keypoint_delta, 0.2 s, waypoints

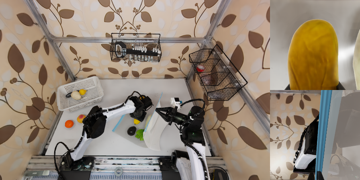R 120 568 322, -89 3 45, 3 100 -1, 3. L 21 821 401, 5 99 14, 89 2 -45, 44. Camera 882, 0 78 63, 100 1 0

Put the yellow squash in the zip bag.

R500500500500505500500496500 L504511498501499498509503494
